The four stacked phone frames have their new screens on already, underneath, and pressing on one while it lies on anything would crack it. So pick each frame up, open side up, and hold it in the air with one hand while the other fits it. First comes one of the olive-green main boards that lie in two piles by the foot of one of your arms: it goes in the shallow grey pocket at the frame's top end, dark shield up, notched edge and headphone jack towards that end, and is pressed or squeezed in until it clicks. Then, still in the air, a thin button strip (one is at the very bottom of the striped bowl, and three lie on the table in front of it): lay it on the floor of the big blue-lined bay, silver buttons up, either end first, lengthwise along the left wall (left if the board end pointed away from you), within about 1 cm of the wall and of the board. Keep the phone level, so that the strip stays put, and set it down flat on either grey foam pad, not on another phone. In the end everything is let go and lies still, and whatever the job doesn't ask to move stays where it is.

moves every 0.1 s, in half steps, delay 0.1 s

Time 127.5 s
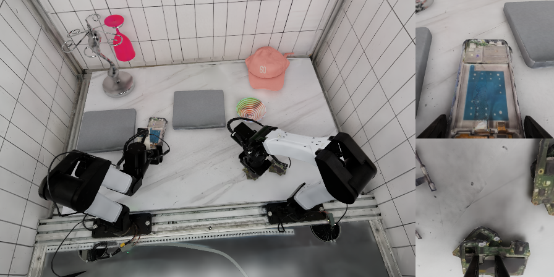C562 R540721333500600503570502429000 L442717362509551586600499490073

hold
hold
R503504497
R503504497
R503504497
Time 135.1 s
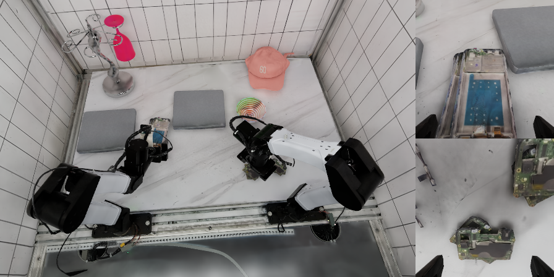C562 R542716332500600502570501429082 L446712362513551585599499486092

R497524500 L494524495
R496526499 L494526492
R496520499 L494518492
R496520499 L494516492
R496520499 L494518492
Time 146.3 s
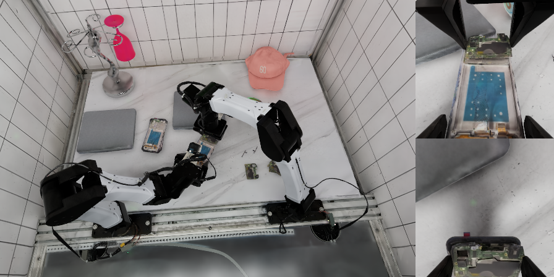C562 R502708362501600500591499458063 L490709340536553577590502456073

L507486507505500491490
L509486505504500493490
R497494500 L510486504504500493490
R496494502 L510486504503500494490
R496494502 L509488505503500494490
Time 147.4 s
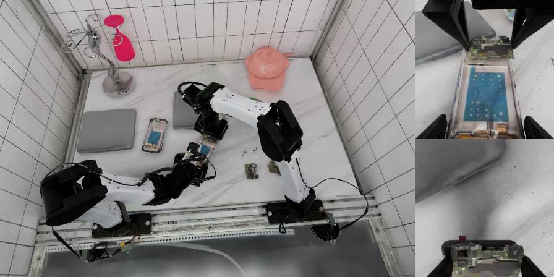C562 R502708363502600501591499458063 L490708341537551577590500456073

R491468497502500507490 L504494501
R489466498503500511490 L503498500
R489472498503500511490
R489478498503500511490 L500506497
R487486499503500508490 L500510494496504504490
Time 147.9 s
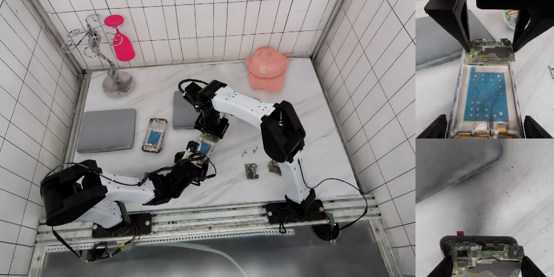C562 R503704362501600502591500458063 L491705342538548579591498458073

R489488500502500507490 L498514493495504506490
R487490502502500507490 L496514493496502507490
R489488503503500506490 L496514493496502507490
R489488503 L494514495496502507490
R490490505 L494514495496502504490
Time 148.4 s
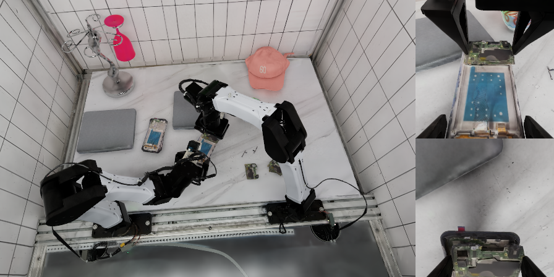C562 R502704361499600501591501458063 L491705342538548579590498457073

R493490504 L494514495496502504490
R497490506 L491514495497500506490
R503490503 L490512496497500506490
R506492500 L489512498499498507490
R506494500 L489512498499498507490
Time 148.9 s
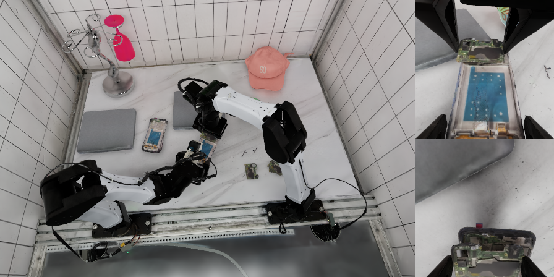C562 R500703362496600503591505458063 L492706341540549578590498456073

R506496500 L491510497
R507498498 L492508500
R507500498 L492506500
R507502498 L493504502
L493504502
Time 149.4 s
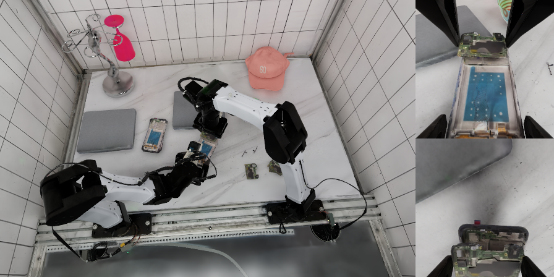C562 R501703362497600503591504458063 L491707341538550578590499456073

L494502500
L496504499
L497502500
hold
hold
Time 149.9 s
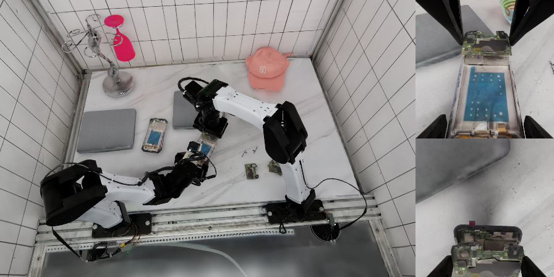C562 R501703362497600503591504458063 L491707341538550578590500457073

hold
R501504501497500500490
R501506501
R503508503494500500490
R501510501
R501512501494500500490
R500514503494500500490
R499516501494500500490
R499518501494500500490
R499518501494500500490
R499516501494500500490
R497516500494500500490
R497516500494498500490
R497516500494498500490
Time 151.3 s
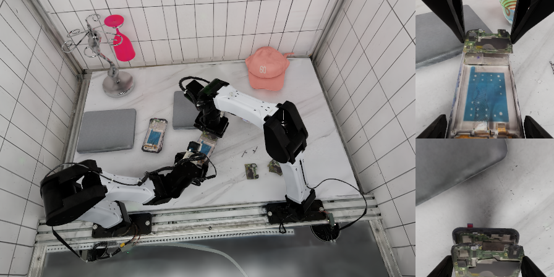C562 R502703363497600503590504457063 L491707341537550578590500457073

R497516500494498500490
R497514500
R496506499
R496500502
R496498502
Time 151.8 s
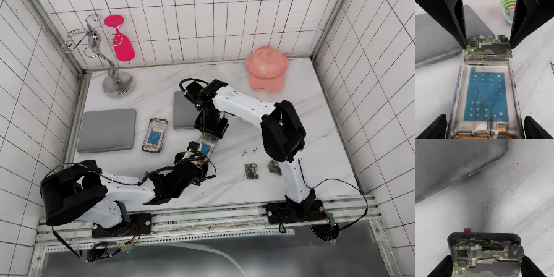C562 R502705363497600500590502457063 L491707341537550578590500457073

R497498503
hold
hold
hold
hold
hold
R499500499
R497500497
R497500497
R497500497
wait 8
R498500496
R498502496
R498500496
hold
hold
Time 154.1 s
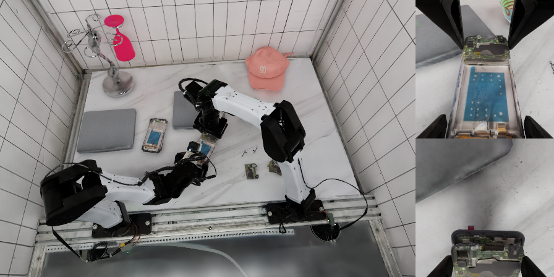C562 R501705363497600500590503457063 L491707341538550578590500457073

hold
hold
hold
R503500500500500497490
R504500501
R506500503
R507500504
R507500504
R507500504
R507500504
R507502504
R506502503
R504500501
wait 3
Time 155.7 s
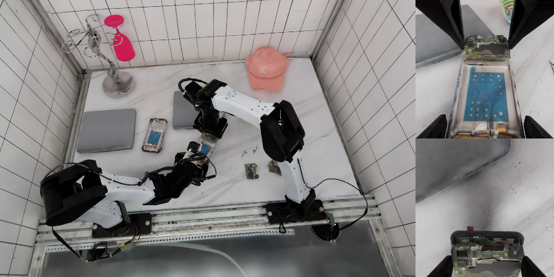C562 R501705363498600500590502457063 L491707341538550578590500457073

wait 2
R500502500
hold
R500506500
R501508499499500499490
R501510499
R501514499497500497490
R501514499
R501516499497500497490
R501514499
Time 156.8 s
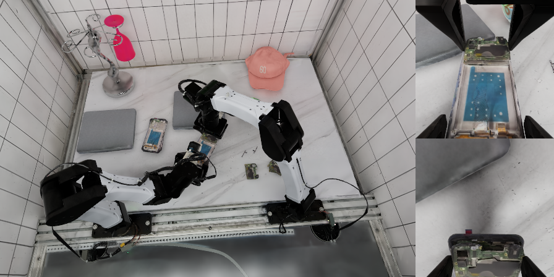C562 R501706362499600499591501458063 L491707341538551578590500456073

R501516499497500497490
R503516497
R503518497496500496490 L501496501
R501516499 L501494501
R501516499 L501494501
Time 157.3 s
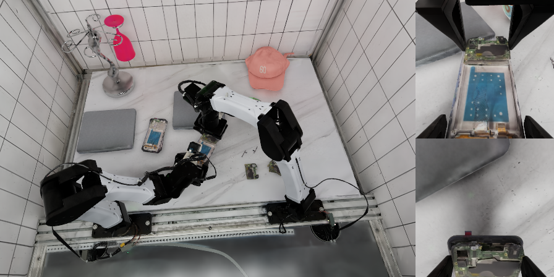C562 R501707362500600498591499458063 L490708341537552577590501456073

R501514499 L502492504
R503512497 L503492506503498494490
R503512497 L504492504503498494490
R501510499 L504490504503498494490
R503510497 L504492504503498494490
R500500500500500500490 L503492506503498494490
L504490504503498494490
L503490503503500494490
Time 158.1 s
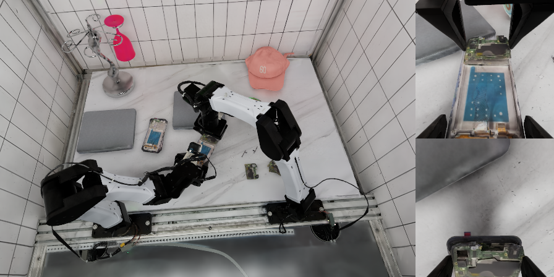C562 R501708362500600498591499458063 L490708341537552577590501456073

L503490503
R499500499 L503490503
R497500497502500504490 L506490503
R496500496502502507490 L506490503
R496500496503502508490 L506490503
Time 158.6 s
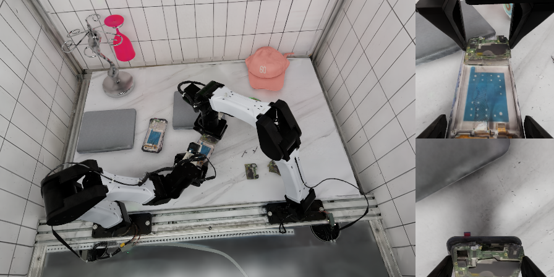C562 R501708362500600498591499458063 L490709340537552577590501456073

R493496496505502510490 L506488503
R491492495503502511490 L506488503
R493488496503502511490 L504488504
R493486496502502510490 L503490503
R493486496500502508490 L503492503
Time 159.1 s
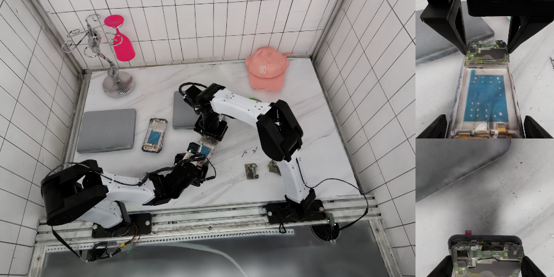C562 R502709362499600499591501458063 L491708341538551577590500456073

R493486496502502507490 L501496501
R494488497502502507490
R494488497502502507490
R494490500
R493494499 L499504499
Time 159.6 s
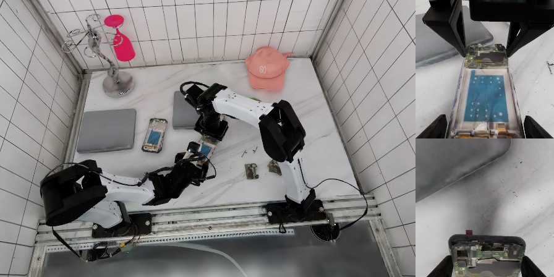C562 R502708362497600500590503457063 L491707341539549578590499456073

R496496499 L499506499
R496496499 L499506499
R496496499 L499506499
R496498499 L499506499
R496498499 L499506499
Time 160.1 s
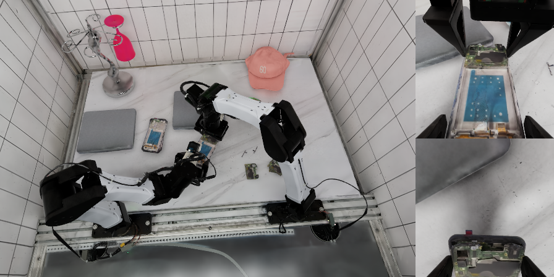C562 R502708362497600500590503456063 L491706341539549578590499456073

R496498499 L499506499
R497498497 L499506499
R497498497 L500506497
L498506496
L498506496
L500506497
L500506497
L500506497
L498506496
L500506497
L499506499
L499506499
R499498499500498500514 L499506499
R499498499500498500511 L500506497
